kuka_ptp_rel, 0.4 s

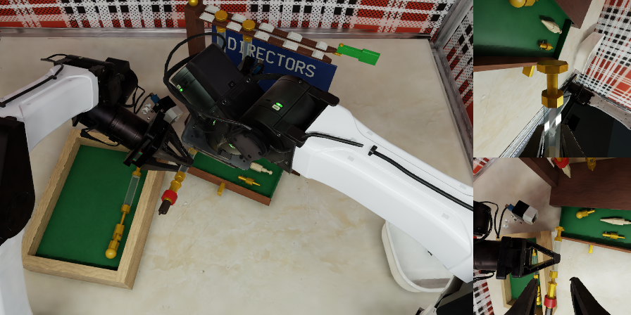R joints 50 102 98 -55 9 67, 315 21 223, 45 28 -85, -25 -87 -42, 32. L joints -15 123 92 -71 59 -3, 325 71 116, -32 -80 -51, 10 -56 82, 14. Camera -6 0 755, 47 -4 -88, -2 -100 3

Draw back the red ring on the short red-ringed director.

R: PTP_REL {A1 3.43, A2 0.96, A3 2.27, A4 -4.64, A5 -5.41, A6 7.99}
R: GRIP(31.7)
L: PTP_REL {A1 0.17, A2 -0.48, A3 -0.59, A4 0.66, A5 -0.17, A6 -0.26}
L: GRIP(0.0)
